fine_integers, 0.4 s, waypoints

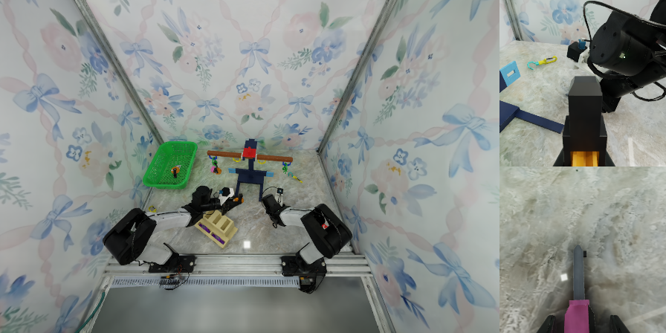R 296 -210 18, 63 -18 -75, -26 -97 1, 38. L 251 1 164, 25 -95 -21, -97 -25 -1, 21. Camera -121 -56 898, 63 0 -78, 0 -100 0
29569,-20959,1752,28284,-3617,10580,3839,25071,95,16385,15669,-12242,12695,2085

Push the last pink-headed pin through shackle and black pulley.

29525,-20633,1487,28622,-3275,10403,3934,25069,95,16396,15687,-12237,12700,1146
